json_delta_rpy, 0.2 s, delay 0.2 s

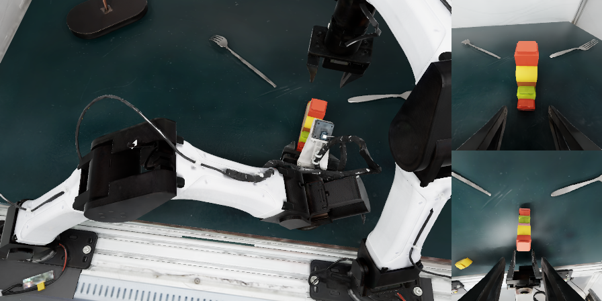R 342 -200 162, -2 -1 -100, -13 -99 1, 51. L 242 -187 51, 89 -11 -45, -14 -99 -3, 62. Camera -106 -56 700, 45 5 -89, 12 -99 1

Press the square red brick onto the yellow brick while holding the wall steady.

{"done": true}
